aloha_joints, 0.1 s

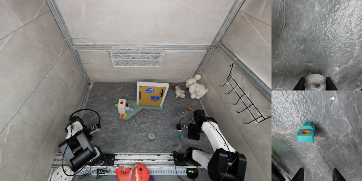R joints -12 63 37 -63 0 -83, 147 -340 69, 0 -1 -100, 94 -33 1, 44. L joints 39 75 34 -50 -1 91, 139 418 27, -1 0 -100, -79 -62 1, 29. Camera -120 63 901, 64 0 -77, 0 -100 0
[0.683, 1.315, 0.599, -0.867, -0.018, 1.597, 0.32, -0.217, 1.101, 0.643, -1.100, -0.006, -1.456, 0.47]

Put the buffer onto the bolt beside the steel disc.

[0.576, 1.182, 0.681, -1.106, -0.015, 1.516, 0.00, -0.217, 1.101, 0.643, -1.100, -0.006, -1.456, 0.47]
